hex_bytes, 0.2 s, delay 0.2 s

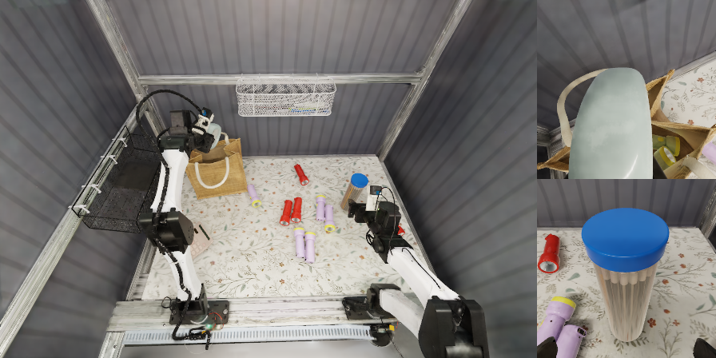R 363 735 470, 1 39 92, 100 0 -1, 89. L -248 575 670, 16 59 79, 91 22 -35, 38. Camera 903, -1 78 62, 100 1 0

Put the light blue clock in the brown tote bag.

8008008008008008000317EA7FE8158077FF80EFFF
